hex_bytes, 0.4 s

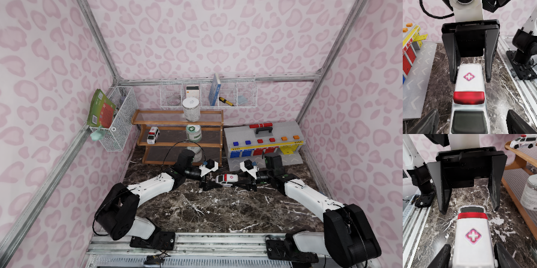R 118 717 360, -96 27 7, 10 10 99, 44. L 48 711 364, 96 28 -8, -8 -2 -100, 70. Camera 898, -4 74 67, 100 5 0

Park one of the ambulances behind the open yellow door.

73E8687086DB7E886CFFF87472A61E9138167F2434
